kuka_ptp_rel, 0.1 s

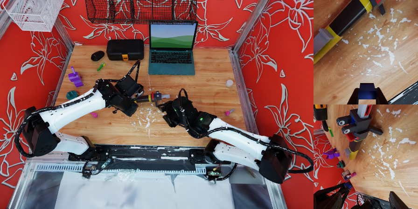R joints 52 57 31 -12 -1 98, 187 -59 129, 46 63 -63, -49 -41 -77, 62. L joints -46 79 63 -58 0 -10, 196 92 128, 19 -20 -96, -60 -80 5, 25. Camera -154 -33 869, 46 0 -89, 2 -100 1

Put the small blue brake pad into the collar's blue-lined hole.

R: PTP_REL {A1 0.06, A2 0.00, A3 0.01, A4 -0.03, A5 0.04, A6 0.04}
R: GRIP(62.5)
L: PTP_REL {A1 0.20, A2 2.71, A3 3.40, A4 -0.79, A5 -0.36, A6 -2.90}
L: GRIP(20.3)
